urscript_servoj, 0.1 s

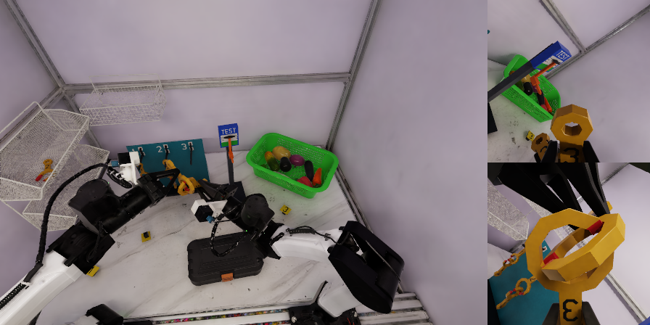R joints 46 83 38 59 -5 -54, 290 29 307, 60 76 23, 33 -50 80, 16. L joints -30 54 51 2 14 -54, 285 92 370, 71 -70 -3, -39 -43 81, 15. Camera -126 -65 822, 69 -5 -72, -8 -100 -1
servoj([0.8008, 1.4411, 0.6716, 1.0240, -0.0946, -0.9362]) # right
rq_move(212) # right
servoj([-0.5286, 0.9443, 0.8887, 0.0378, 0.2408, -0.9453]) # left
rq_move(212) # left

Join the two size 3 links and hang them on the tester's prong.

servoj([0.8006, 1.4427, 0.6580, 0.9799, -0.0942, -0.9348]) # right
rq_move(255) # right
servoj([-0.5295, 0.9432, 0.8827, 0.0676, 0.2311, -0.9398]) # left
rq_move(255) # left
